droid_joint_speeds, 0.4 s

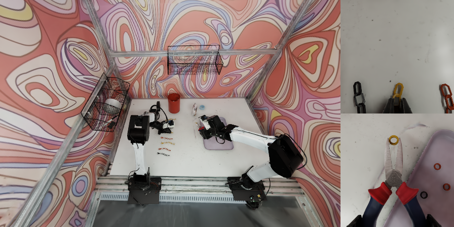R joints 35 86 51 -19 5 4, 316 -99 88, 52 26 -81, 48 -88 2, 67. L joints -5 121 75 -43 45 88, 362 153 14, -4 -70 -71, -100 6 1, 9. Camera -154 115 880, 63 3 -78, 0 -100 -4

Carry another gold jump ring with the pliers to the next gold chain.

[0.08, 0.28, 0.28, -0.02, -0.33, -0.47, 0.35, 0.00, 0.00, 0.01, -0.01, 0.00, 0.00, 0.94]
